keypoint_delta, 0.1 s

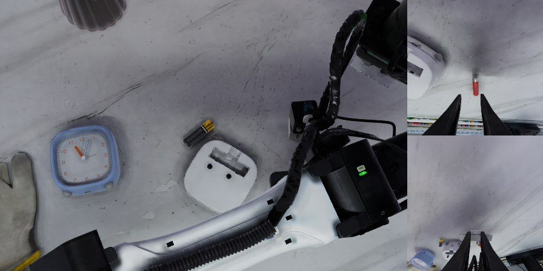R 221 642 218, -1 100 1, 85 1 -53, 15. L 128 698 47, 0 100 3, 100 0 9, 33. Camera 753, 0 98 19, 100 0 0

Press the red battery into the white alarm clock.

R500500500512500493487500508 L505498504500500493509502492
